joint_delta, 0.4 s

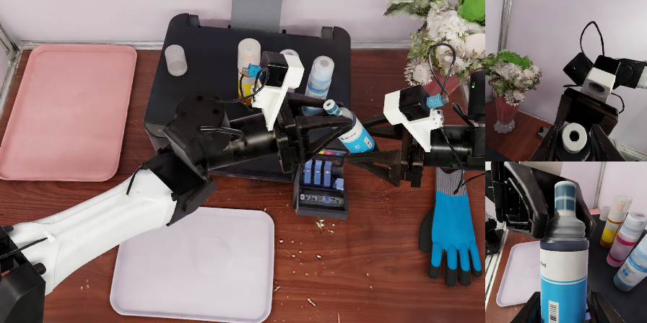R joints -4 81 74 -57 -70 -62, 300 -172 296, 24 92 -30, 97 -25 -2, 46. L joints -45 100 72 38 34 -23, 309 -130 353, 19 -97 14, -94 -14 32, 32. Camera -4 1 830, 46 -1 -89, -1 -100 0

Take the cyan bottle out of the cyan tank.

R500499499498499498473 L500500500499503499484
